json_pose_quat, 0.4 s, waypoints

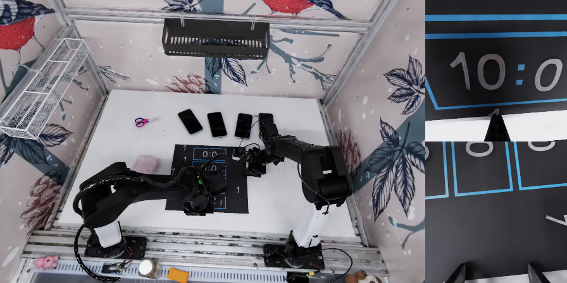R 331 -153 16, 4 49 -87, 100 -9 0, 63. L 135 22 16, -3 -7 -100, 2 -100 7, 0. Camera -113 -13 872, 55 1 -83, 5 -100 2
{"right": {"position": [0.331, -0.153, 0.016], "rotation": [0.172, -0.714, -0.652, -0.187], "gripper": 0.063}, "left": {"position": [0.135, 0.022, 0.016], "rotation": [0.037, 0.999, 0.008, -0.013], "gripper": 0.000}}

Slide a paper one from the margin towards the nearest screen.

{"right": {"position": [0.316, -0.164, -0.008], "rotation": [0.158, -0.727, -0.652, -0.145], "gripper": 0.064}, "left": {"position": [0.140, -0.004, 0.014], "rotation": [0.046, 0.999, 0.009, -0.006]}}
